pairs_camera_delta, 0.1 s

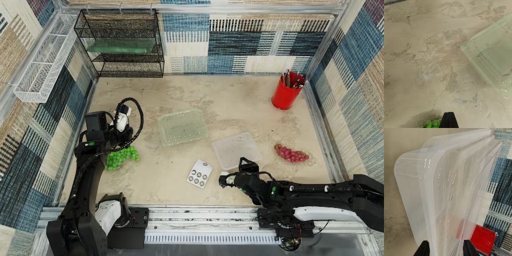R 205 141 926, -10 -48 87, -18 -85 -49, 33. L -238 7 887, 29 -24 93, 93 30 -21, 0. Camera 925, -1 -54 -84

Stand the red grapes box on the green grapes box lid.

R: position x=+0 y=+0 z=+0 rotation rx=+0.1 ry=+0.0 rz=+0.1 grip=-9 | L: rotation rx=+0.0 ry=-0.1 rz=-0.1
